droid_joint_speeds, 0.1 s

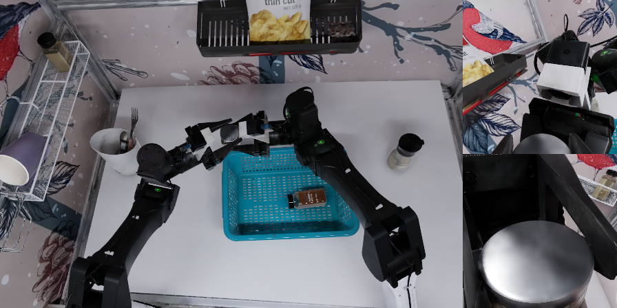R joints 30 124 109 1 -61 -32, 422 104 285, -4 99 -12, 94 8 33, 43. L joints -10 90 58 44 50 10, 407 96 340, 48 -87 12, -80 -49 -34, 43. Camera -1 -2 1057, 44 12 -89, 6 -99 -10

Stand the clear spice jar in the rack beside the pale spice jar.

[0.00, 0.00, 0.00, 0.00, 0.00, 0.00, 1.00, 0.00, 0.01, 0.01, -0.01, 0.00, 0.00, 1.00]
